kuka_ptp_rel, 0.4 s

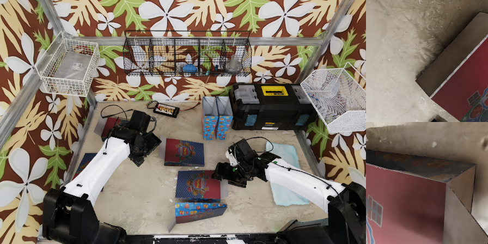R joints 32 80 48 -36 -17 43, 229 -99 80, 14 43 -89, -10 -89 -45, 81. L joints -18 83 70 -54 3 -65, 316 195 160, 34 -16 -93, 66 -66 35, 81. Camera -107 68 878, 62 -1 -78, -1 -100 0

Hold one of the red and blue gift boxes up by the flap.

R: PTP_REL {A1 0.02, A2 0.06, A3 -0.02, A4 0.10, A5 0.02, A6 0.03}
R: GRIP(80.1)
L: PTP_REL {A1 0.00, A2 0.00, A3 0.00, A4 0.09, A5 0.00, A6 0.00}
L: GRIP(80.0)
